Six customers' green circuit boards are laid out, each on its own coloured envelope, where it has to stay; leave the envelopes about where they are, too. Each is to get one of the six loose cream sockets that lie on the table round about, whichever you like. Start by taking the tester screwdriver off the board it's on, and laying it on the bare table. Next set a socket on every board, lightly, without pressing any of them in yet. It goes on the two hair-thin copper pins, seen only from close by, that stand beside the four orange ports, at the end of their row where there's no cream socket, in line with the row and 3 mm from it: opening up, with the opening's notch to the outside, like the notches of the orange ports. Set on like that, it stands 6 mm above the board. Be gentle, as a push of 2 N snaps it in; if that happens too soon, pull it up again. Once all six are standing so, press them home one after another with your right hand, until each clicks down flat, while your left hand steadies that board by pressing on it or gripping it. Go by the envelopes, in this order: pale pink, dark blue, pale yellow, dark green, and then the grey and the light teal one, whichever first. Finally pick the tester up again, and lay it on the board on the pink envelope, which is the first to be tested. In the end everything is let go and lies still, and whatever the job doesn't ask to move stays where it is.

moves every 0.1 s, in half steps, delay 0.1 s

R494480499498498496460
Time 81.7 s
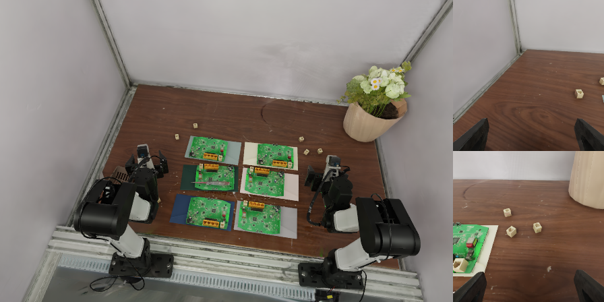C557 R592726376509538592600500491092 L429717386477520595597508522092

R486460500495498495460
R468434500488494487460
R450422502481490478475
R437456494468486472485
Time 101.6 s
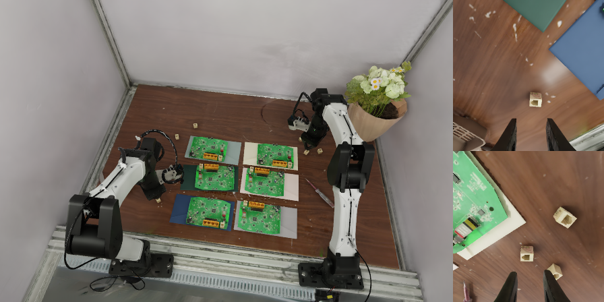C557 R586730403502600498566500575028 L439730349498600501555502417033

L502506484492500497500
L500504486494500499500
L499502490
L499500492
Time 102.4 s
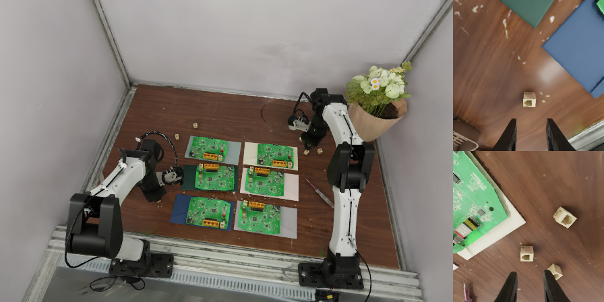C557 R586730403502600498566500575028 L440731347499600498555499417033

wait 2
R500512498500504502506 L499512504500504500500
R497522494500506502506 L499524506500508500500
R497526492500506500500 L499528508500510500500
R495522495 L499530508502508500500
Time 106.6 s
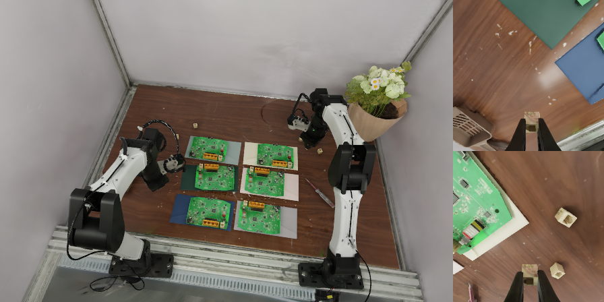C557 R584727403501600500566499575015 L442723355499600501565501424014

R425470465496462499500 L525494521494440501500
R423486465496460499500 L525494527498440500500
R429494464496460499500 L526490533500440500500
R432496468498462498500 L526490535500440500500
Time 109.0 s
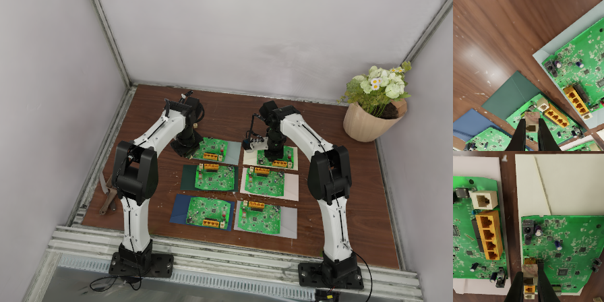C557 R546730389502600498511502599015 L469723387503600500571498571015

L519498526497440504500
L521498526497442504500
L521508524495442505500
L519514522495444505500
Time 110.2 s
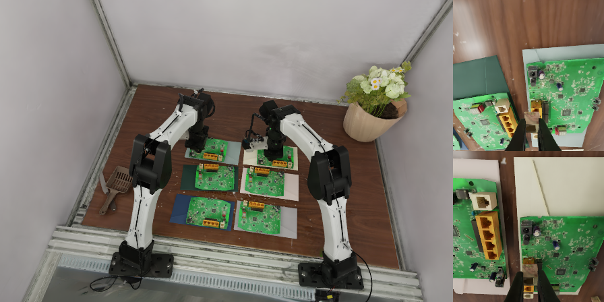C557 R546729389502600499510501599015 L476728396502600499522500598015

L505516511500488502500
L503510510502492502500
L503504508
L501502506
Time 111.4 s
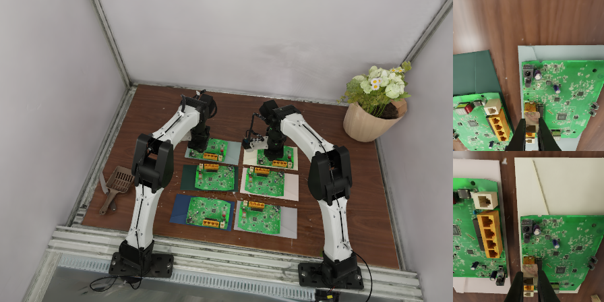C557 R546729389502600499510501599015 L478730398503600501516499599015

R502524498 L493526495
R500522500 L491526495
R500522502 L494526497
R500524500 L494526497
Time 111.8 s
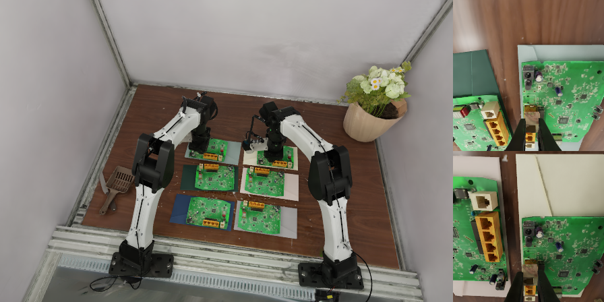C557 R546731389502600499510501599015 L478732397503600501516499599015

R502526500 L493526495
R502524500 L493522495
R502518500 L493516495
R502516500 L493512495
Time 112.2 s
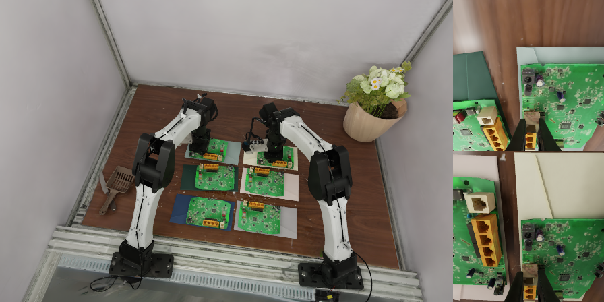C557 R546732389502600499510501599015 L478734397503600501515499599015

R502516498 L493512495
R502516498 L493512495
R502516498 L493512493
R502514498 L493510495
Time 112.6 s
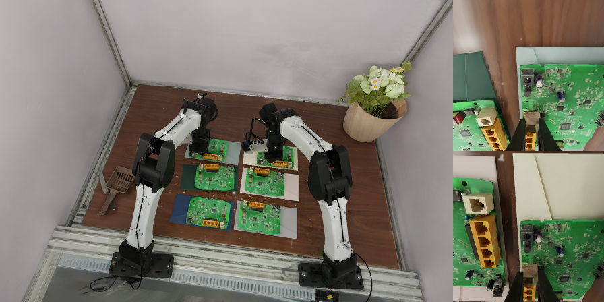C557 R546733389502600499510501599015 L478735397502600501515499599015

R502510500 L496506497
R500506500
R500506500
R500506500
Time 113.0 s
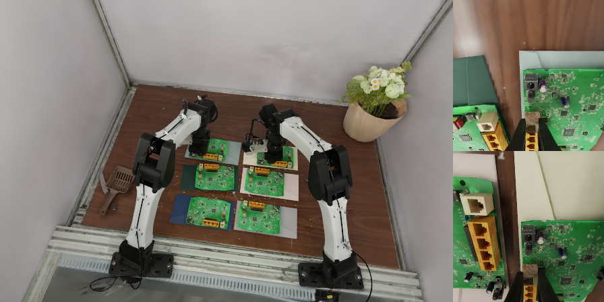C557 R546733389502600499510501599015 L477736397501600500515500599015

R500506500
R502504500
R502504498
R502504498
R502504498
R502504498
R502504500
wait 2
R500502500500500500514 L500500500498500500514
R500502500500500500514 L500500500498500500514
R500502500500500500509 L500500500498500500509
hold
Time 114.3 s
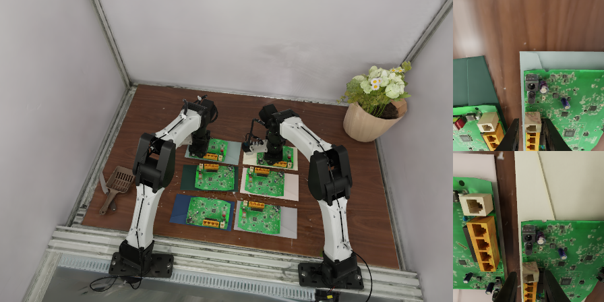C557 R546733389502600499510501599028 L477736397501600500515500599028

hold
L502496502
R502490500 L501474506502502498500
R504478500 L501452506502504500500
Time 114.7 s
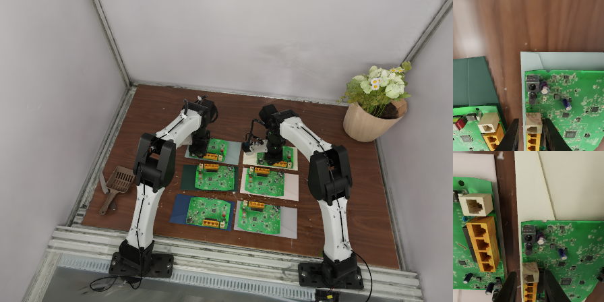C557 R546734389502600499510501599028 L477736397500600499515501599028

R506460501 L498422514506512499500
R508442503500498498500 L494406519508520501500
R523428509502494498500 L487428526509534507500
R537426509501490496500 L482458530511542511500
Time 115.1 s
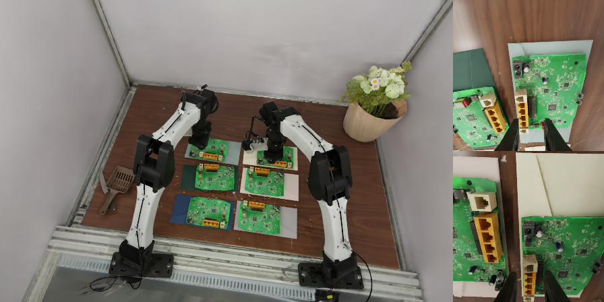C557 R546728390502600500510500600028 L479721402503600507523493597028

R568444510499486492500 L478494533510548515500
R588458513499484488500 L474512537510552517500
R597472516498482486500 L476508551516552516500
R597480520501478488500 L478500563520552516500
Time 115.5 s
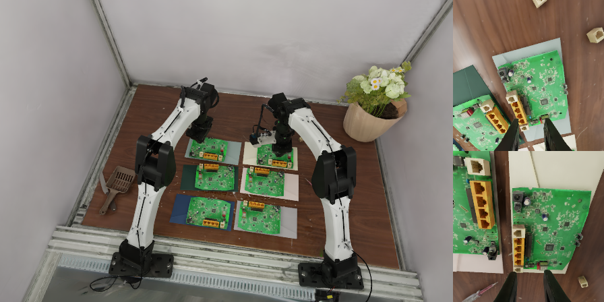C557 R555723392504600500506500600028 L477721404499600509543492590028

R593484523501476488500 L481492571524552515500
R591486523501474488500 L483492575526554515500
R592486525501474488500 L481494573524554517500
R592490525501474488500 L481496573524554517500
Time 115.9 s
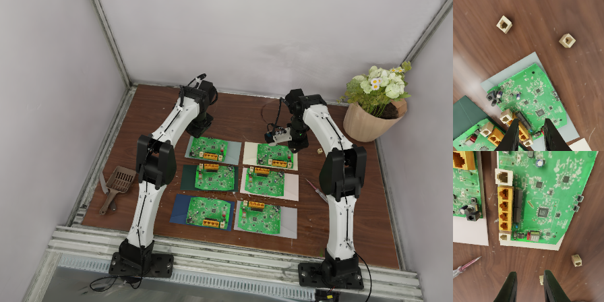C557 R571720397510600502496499600028 L475721412495598518567490573028

R592496525498474486500 L481494577527552519500
R592500525498474486500 L483494577527552521500
R590504527498474486500 L483492579527552523500
R590508525498474486500 L484492581527552523500
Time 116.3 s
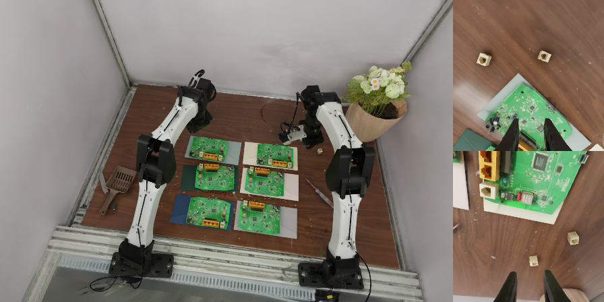C557 R585721400514599503486499599028 L473722420493596527584492553028

R563504520499480490500 L486490564522536517500
R551518520499482492500 L486500564522534517500
R541526519501484492500 L488508564522532517500
R536530518501486494500 L489512562522530515500
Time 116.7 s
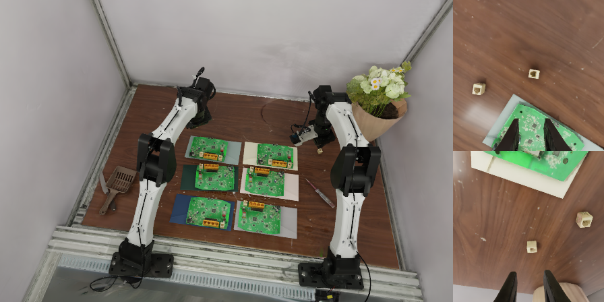C557 R593723403518598504478500598028 L472723426491593535593496536028

R530532510499490494500 L488526550518522512500
R525526509500494496500 L489532540513516508500
R517524506500496496500 L490530533513510506500
R513522504 L492524533513508504500
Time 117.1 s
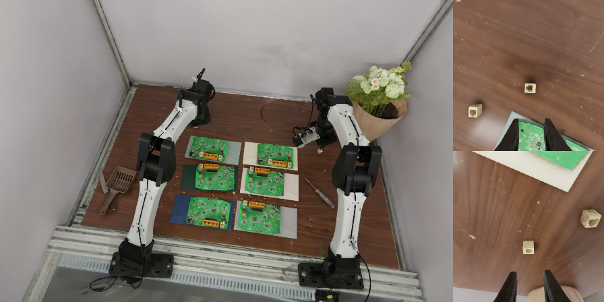C557 R596726404519598505475500597028 L471728429490592538597500526028

R512520503 L494518531512506503500
R514518502 L494514531512504503500
R514518500 L493516527512504503500
R516520498 L491520525510502503500
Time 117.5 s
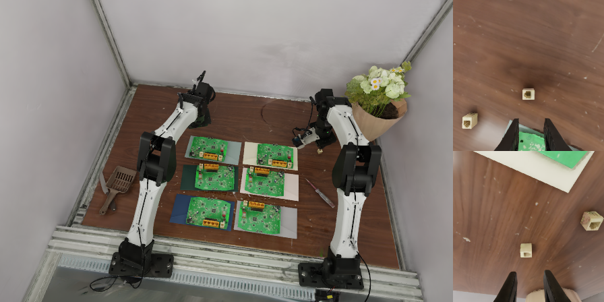C557 R596728405519598505474499597028 L471731431490591540597501523028

R514516500 L491518523510502501500
R512512501 L493506525510500501500
R512510501 L493502523510500501500
R512508499 L493498523510500501500
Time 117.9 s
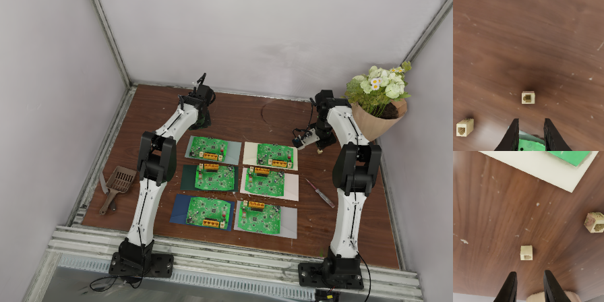C557 R597729405519598505474500597028 L471733431489591540598502522028

R512508499 L493498521510500499500
R510508499 L493498521510500499500
R506504499 L492498517508498499500
L496496513506500499500
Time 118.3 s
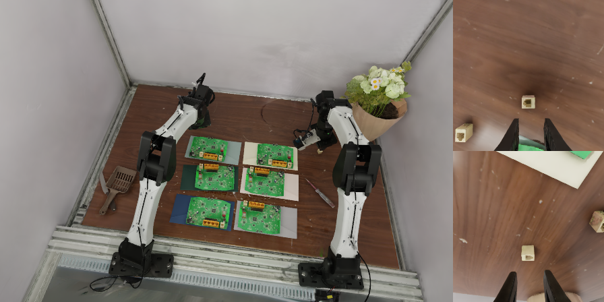C557 R598730405520598504474501597028 L470733433490590542598501522028

L499496508
hold
hold
hold
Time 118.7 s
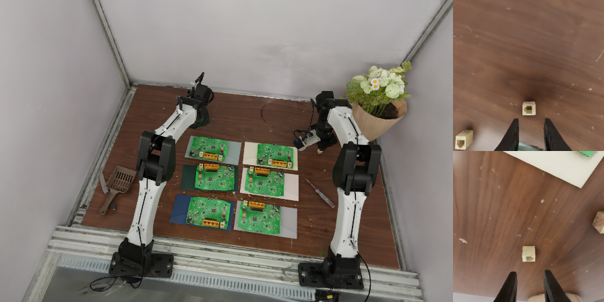C557 R598730405520598504474501597028 L470733434490589544598500522028

hold
hold
hold
hold
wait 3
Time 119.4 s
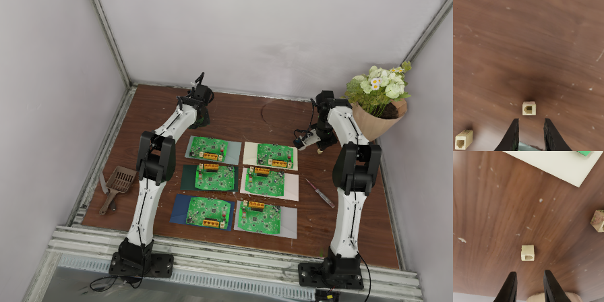C557 R598730405520598504474501597028 L470733434490589544598500522028

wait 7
R504512500500496500505 L496508502500500500505
R508522499500496500505 L493518505500500500505
R508526499 L493520507
R510528499 L493522511
R508524503 L498520514
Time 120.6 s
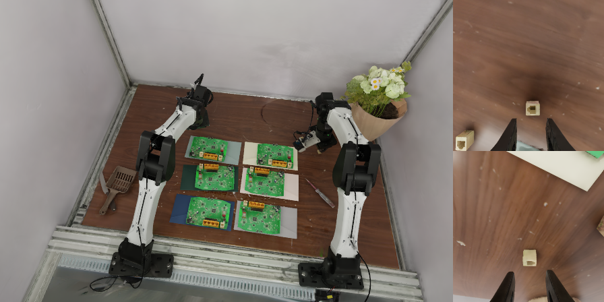C557 R599732404520598504473502596033 L469735433489590543598501522032

R508526503 L501526512
R508528501500498500500 L501530512
R508530499 L501534512
R508532499 L501536512
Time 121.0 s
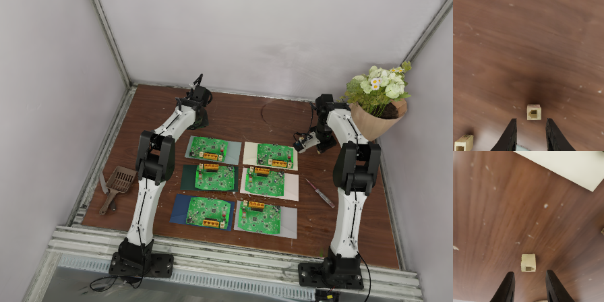C557 R599734405520598505472501596033 L469736434489589544598501522032

R506528497 L501534510
R506524497 L501530508
R505522495 L501526506
R506520497 L501524506
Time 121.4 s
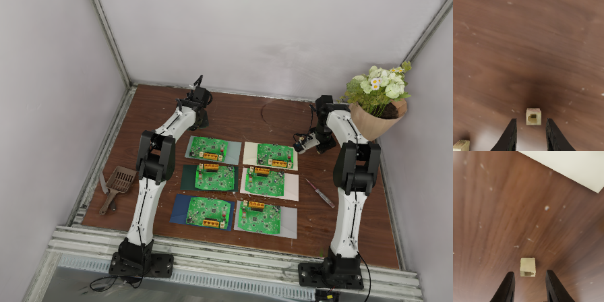C557 R599735405520598505472501596033 L469737435489589544598501522032

R505520495 L500522504
R505518495 L502514502
R505516495 L502504502
R504510498 L502498502
